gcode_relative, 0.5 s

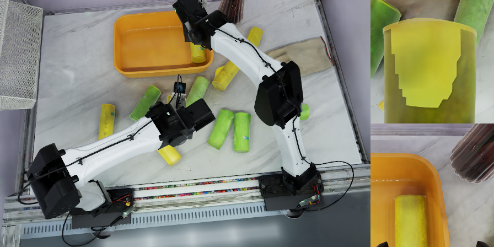R 520 -74 142, 64 -18 -74, -11 -98 14, 69. L 207 50 134, 44 3 -90, -18 -98 -12, 46. Camera -45 31 909, 30 -2 -95, -9 -100 -1

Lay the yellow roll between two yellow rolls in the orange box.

T1 G91 G1 X-11.3 Y-33.8 Z4.3 A1.5 B0.1 C-3.9 S70.4
T2 G91 G1 X58.2 Y30.5 Z1.3 A2.8 B-0.5 C2.2 S0.3
